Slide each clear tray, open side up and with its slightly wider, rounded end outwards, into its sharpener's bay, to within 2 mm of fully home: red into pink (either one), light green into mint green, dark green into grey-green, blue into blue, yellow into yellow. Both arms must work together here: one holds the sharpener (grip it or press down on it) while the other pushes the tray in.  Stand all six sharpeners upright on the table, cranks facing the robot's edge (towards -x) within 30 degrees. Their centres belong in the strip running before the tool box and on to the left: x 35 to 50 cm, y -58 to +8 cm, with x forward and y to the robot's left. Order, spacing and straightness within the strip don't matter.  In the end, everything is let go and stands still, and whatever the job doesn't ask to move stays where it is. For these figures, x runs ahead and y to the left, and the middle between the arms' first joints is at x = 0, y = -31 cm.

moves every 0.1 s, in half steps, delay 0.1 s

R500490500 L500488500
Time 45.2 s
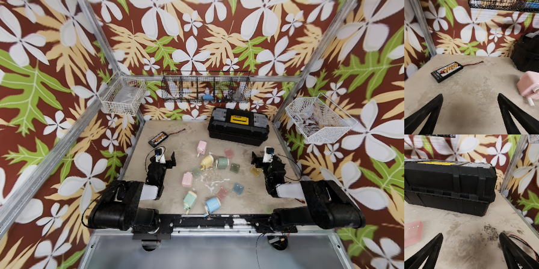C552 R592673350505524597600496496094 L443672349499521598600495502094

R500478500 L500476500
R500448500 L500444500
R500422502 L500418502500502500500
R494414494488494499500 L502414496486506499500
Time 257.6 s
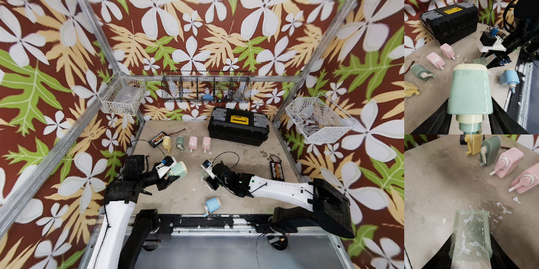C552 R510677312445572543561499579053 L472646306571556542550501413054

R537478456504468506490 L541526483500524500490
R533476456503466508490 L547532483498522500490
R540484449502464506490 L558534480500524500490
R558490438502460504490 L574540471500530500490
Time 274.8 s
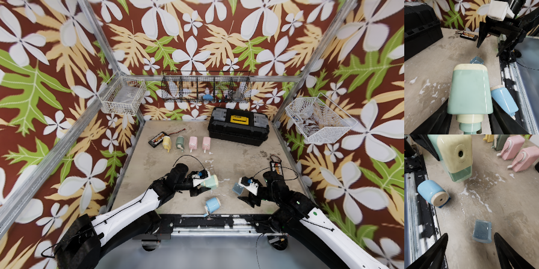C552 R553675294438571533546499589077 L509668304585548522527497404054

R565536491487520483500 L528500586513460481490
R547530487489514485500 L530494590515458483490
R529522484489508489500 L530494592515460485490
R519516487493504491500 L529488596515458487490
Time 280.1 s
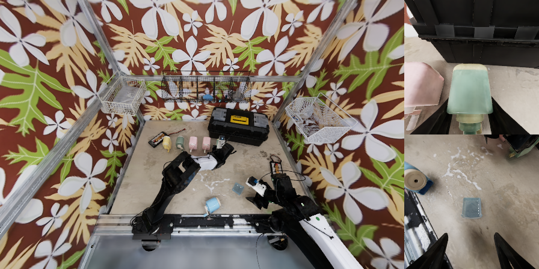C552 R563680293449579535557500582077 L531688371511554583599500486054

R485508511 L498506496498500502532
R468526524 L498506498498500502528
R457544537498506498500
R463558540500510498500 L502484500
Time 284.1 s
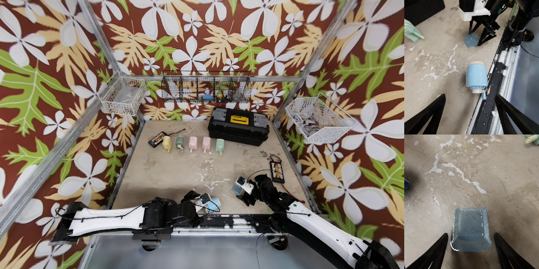C552 R555696299450579536558500581077 L501672277565568534543503410085

L495496480497500492500
L497496480497500492500
L497494480497500492500
L499492486495498492500
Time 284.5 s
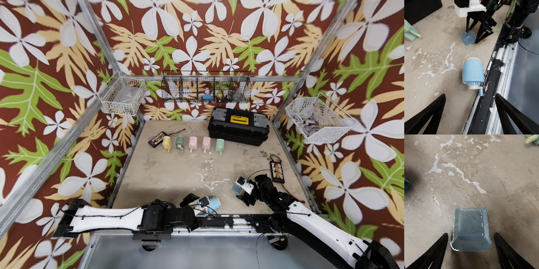C552 R555696299450579536558500581077 L500674275565568533542504409085

L499490492495498492500
L500490496495498492500
L502490494497498492500
L502490494497498492500
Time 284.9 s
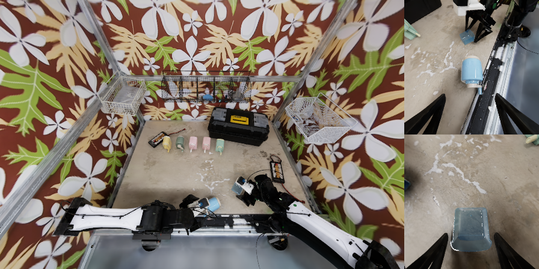C552 R555696299450579536558500581077 L500674274565568532542503409085

L504488494497498492500
L504490496496500494500
L502492496
L502496496
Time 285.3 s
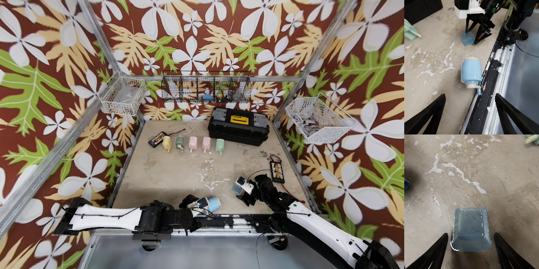C552 R555696299450579536558500581077 L500673273567567533543501410085

L502498496
hold
hold
R500500500500500500460
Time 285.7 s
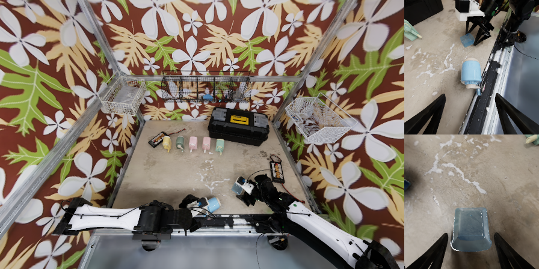C552 R555696299450579536558500581077 L500672273568566532543500410085

R500500500500500500460
R500500500500500500460
R500500500500498500460
R500500500500500500460
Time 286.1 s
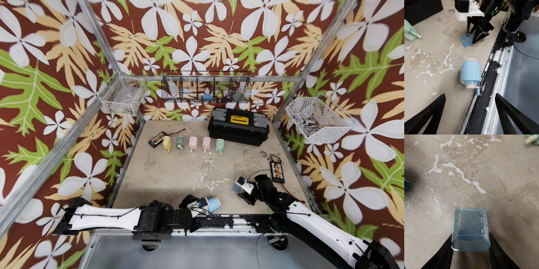C552 R555696299450579536558500581053 L500672273568566532543500410085

R500500500500498500460
hold
hold
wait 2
R498492498
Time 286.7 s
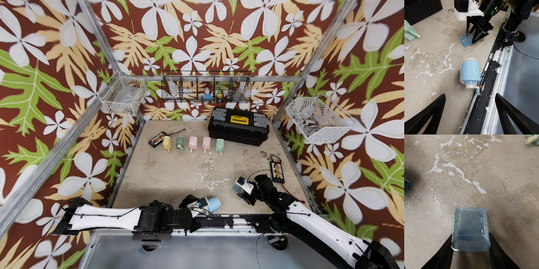C552 R555696299450579536558500582053 L500672273568566532542500409085

R500484500
R497472508500492500490
R493466516500482500490
R488476529498470500490
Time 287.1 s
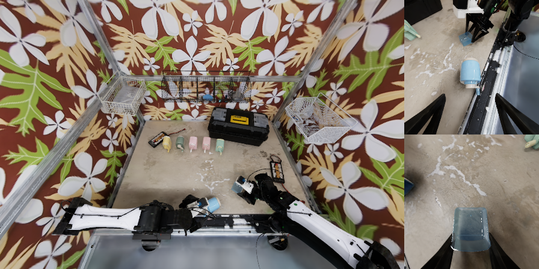C552 R554692301449578536556499583053 L500672273568566532542500409085

R484494533496458500490
R487504519498462500490
R483506515504466504490
R483504513510470507490
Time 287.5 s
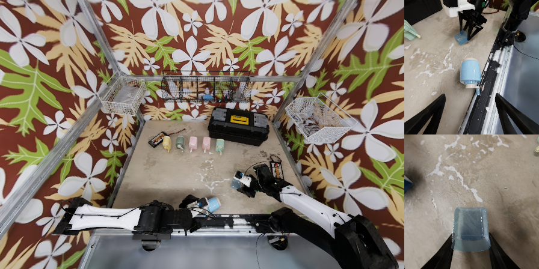C552 R554694305447582523544503590053 L500672273568566532542500409085

R485504513508478505490
R489508509506486504490
R492506503506492504490
R496506502504496504490
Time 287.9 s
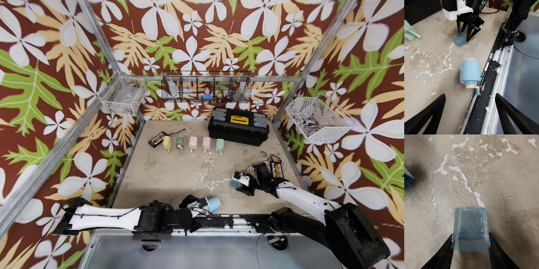C552 R552695307444580520535501594053 L500672273568566532542500409085

R498510496
R501512492
R503514488
R503514486494498500490
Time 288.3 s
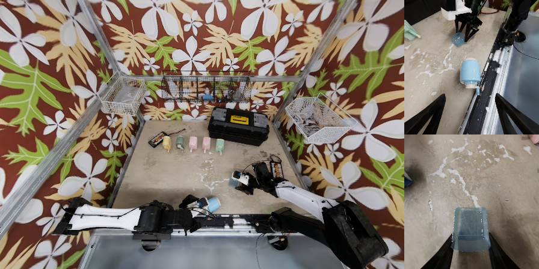C552 R552695308443579522534498594053 L500672273568566532542500409085

R503512486494500500532
R503510484494500500532
R503508486494500502528
R503508486
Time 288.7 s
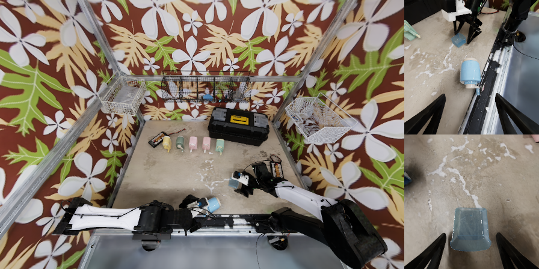C552 R552696308443579522534499594084 L500672273568566532542500409085

R503506490
R501504492
R500502496
R502502496
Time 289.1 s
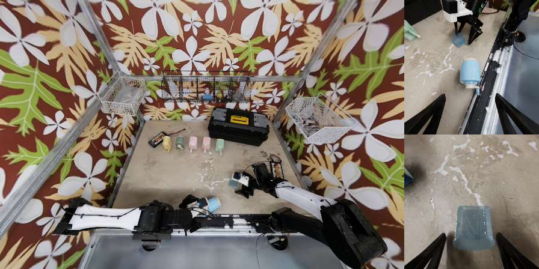C552 R552697307442579520534501594085 L500672273568566532542500409085

hold
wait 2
R500496498502500504500
R500488500505500512500
R498486502510500525500
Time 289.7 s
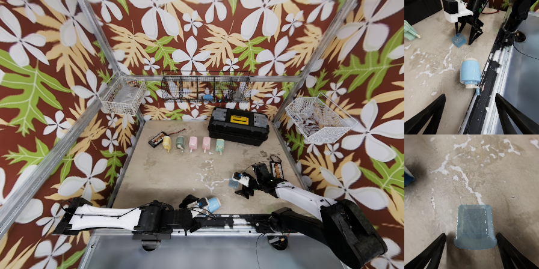C552 R552697306442579520534502594085 L500672273568566532542500409085

R494484506518498535500
R489490509518496535500
R485492513520494533500
R485492513514494523500
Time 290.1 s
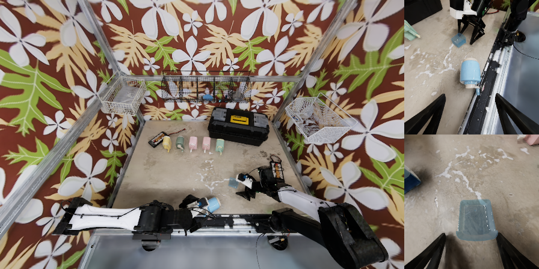C552 R553697305432569524536504593085 L500672273568566532542500409085

R489492509511496513500
R492492505508498505500
R496494506506498502500
R495494508506498502500
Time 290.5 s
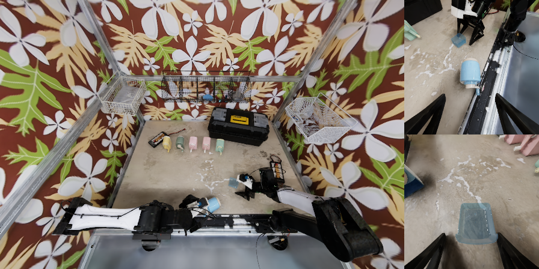C552 R552697306427563525534503594085 L500672273568566532542500409085

R495494508
R496494506
R498496504
hold
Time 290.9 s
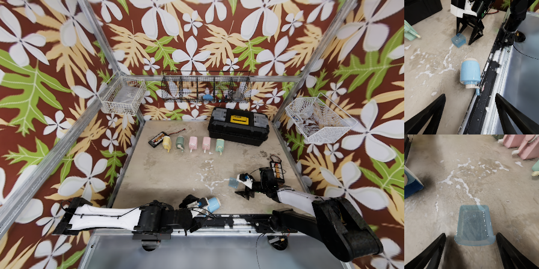C552 R552696307426562526534501594085 L500672273568566532542500409085

hold
L506506504
L510514507
L523534512
L531554516500498500500
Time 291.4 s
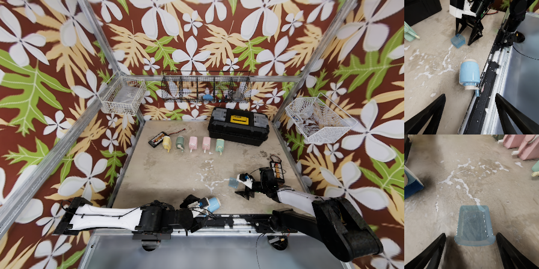C552 R552696307426562526534501594085 L502672273569566531542500409085

L523552514
L523548512
L527534512
L527534514500500494500
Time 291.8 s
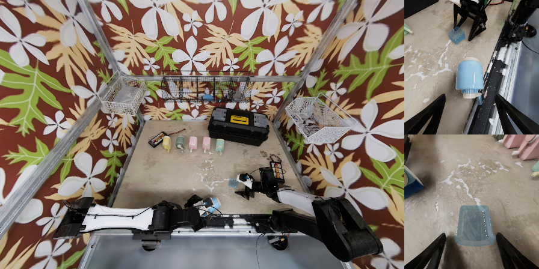C552 R552696307426562526534501594085 L506680275566568532543501410085

L519530509
L514528507
L510522507
L507522509
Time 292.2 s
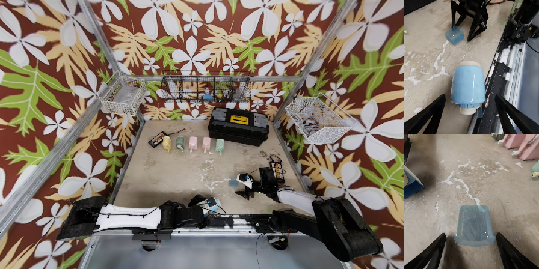C552 R552696307426562526534501594085 L510684277567567532543501410085

L503526508
L502526506
L500526506
L498526504
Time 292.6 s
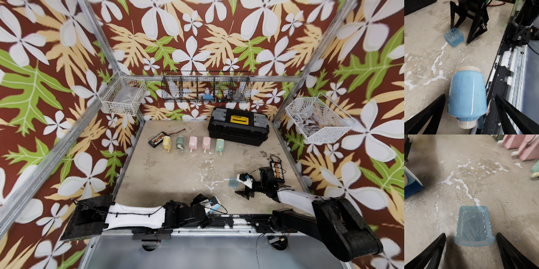C552 R552696307426562526534501594085 L512686278568566532543500410085

L494524504
L490520503
L488518503
L486518503
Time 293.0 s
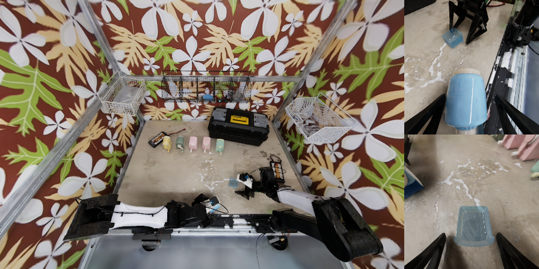C552 R552696307426562526534501594085 L514687278569565532543500410085

L484520501
L484522501
L486518501
L492510499
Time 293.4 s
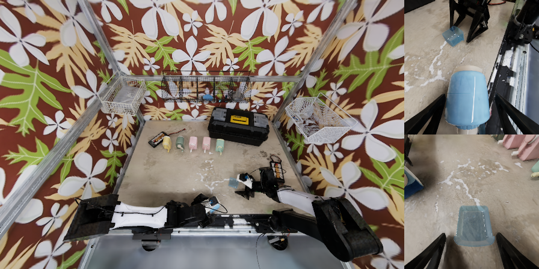C552 R552696307426562526534501594085 L512688278568566532543500410085

L496502500
L498500500
hold
hold
R496500504 L500500500500500500460
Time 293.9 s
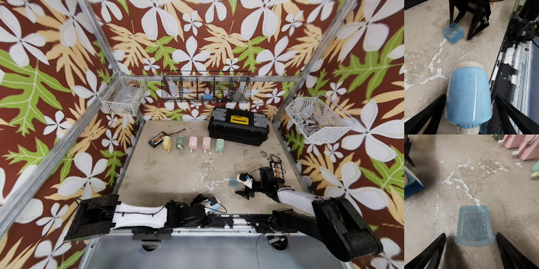C552 R552696307426562526534501594085 L511689278567567532543500410085

R491500509 L500500500500500500460
R489498515 L500498500500500500460
R487494519 L500500498498502500460
R491494517 L500500498500502500460
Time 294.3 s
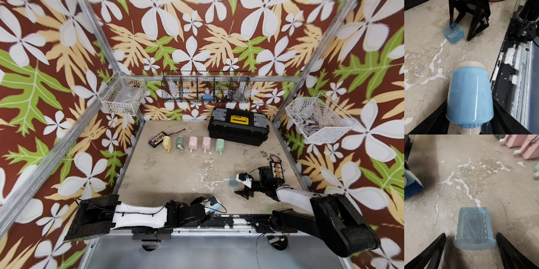C552 R550696308425562524532502595085 L511689278567567532543501410057

R497496514 L500500500500500500460
R501500512502506498460 L500490500
R501500510502504498460 L500480500
R501502510502504498460 L502464500
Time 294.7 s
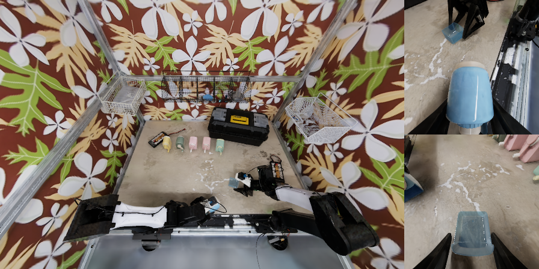C552 R550696308425562524532502595060 L511689278567567532543500410057

R501502508502504498460 L506446500
R501502508502504498460 L510438507500510496490
R504502504502504498460 L507440513500518496490
R502490502 L496442522500532498490
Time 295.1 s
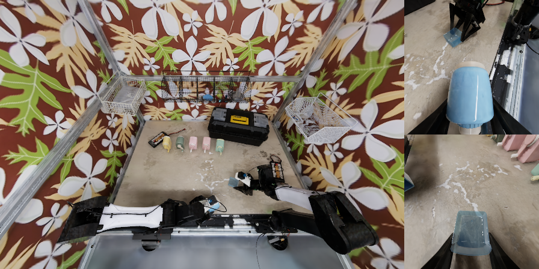C552 R550696309425562526534501594053 L510683279568567531541500409057

R502478500 L492438524500544500490
R495450486500496500490 L492420530500554498490
R488428473500492500490 L492406526500562496490
R479424450496486502490 L495418512500564496490
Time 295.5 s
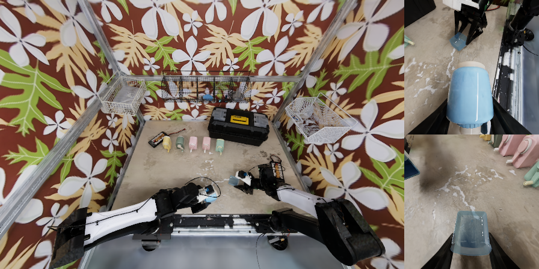C552 R549690310425560528534498594053 L507675288570568523531500405057

R477438432490484501490 L496436494500564498490
R478458420482482501490 L497456484498560500490
R478460418482480501490 L499468480496550500490
R477454424484480501490 L501468484496538496490
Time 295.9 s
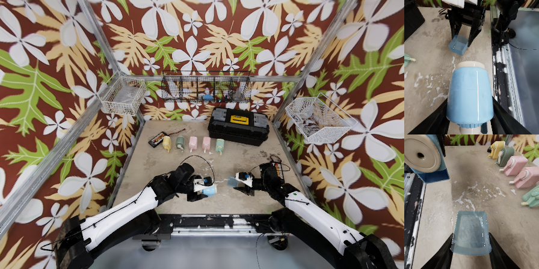C552 R544677302421558521523495597053 L505666293573569504506500400057

R475448428488480503490 L505470486498532494490
R484464445490486503490 L505474488498524494490
R483474451490488501490 L509476491498516494490
R483478457490490501490 L509480491498512494490
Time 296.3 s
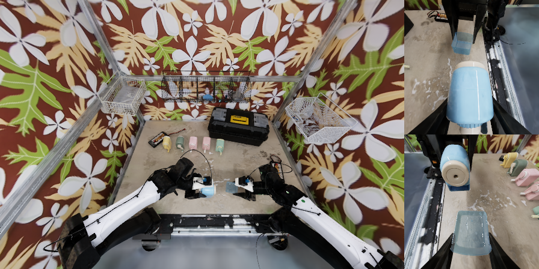C552 R540670294418556514514496599053 L504664292572569497496500400057

R479474460492490501490 L510480495498508494490
R479488479 L510480497499506492490
R480500493 L510478499499504492490
R482510501 L510482499498504494490
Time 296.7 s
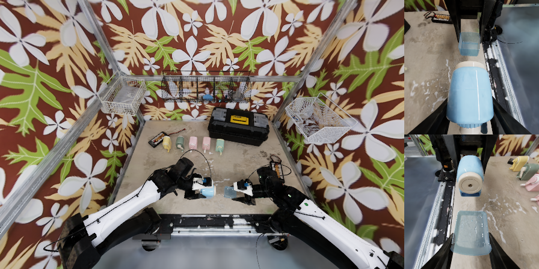C552 R536667288417556507507499600053 L504664291573568495493499400057

R483512507 L508486501
R485516507 L504494500
R492514505
R492514503
